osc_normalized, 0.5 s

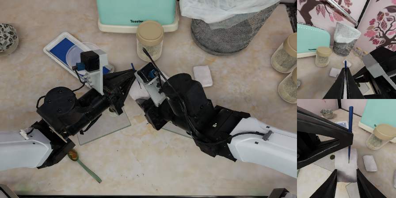R 278 -5 122, 57 57 -59, 71 -70 0, 44. L 307 33 183, 70 -72 0, -67 -65 37, 2. Camera -2 1 695, 43 -2 -90, 2 -100 3

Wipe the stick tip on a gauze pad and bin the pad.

[-0.001, -0.002, -0.003, -0.003, 0.002, -0.004, 0.31, 0.080, 0.080, 0.035, 0.000, 0.000, 0.006, 1.00]
